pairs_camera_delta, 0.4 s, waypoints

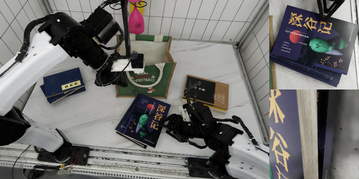R 127 158 719, -68 9 73, 59 66 47, 60. L -35 -18 554, 53 51 68, -12 84 -53, 0. Camera 742, 1 -55 -84

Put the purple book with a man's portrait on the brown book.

R: position x=+0 y=-2 z=-2 rotation rx=+0.5 ry=-0.3 rz=+0.2 grip=+1 | L: position x=-2 y=+4 z=-3 rotation rx=-1.3 ry=+1.4 rz=+0.6
